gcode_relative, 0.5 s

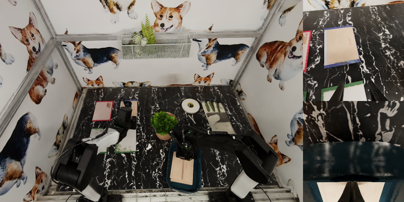R 201 -112 27, 1 1 -100, -22 -97 -1, 2. L 408 180 103, 75 -11 -66, -15 -99 0, 41. Camera -121 66 894, 64 -1 -77, -2 -100 -1

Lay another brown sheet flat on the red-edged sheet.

T1 G91 G1 X-0.7 Y14.2 Z82.0 A0.0 B0.1 C-4.1 S0.0
T2 G91 G1 X-114.4 Y-26.9 Z14.8 A-0.2 B-0.2 C-11.8 S42.0
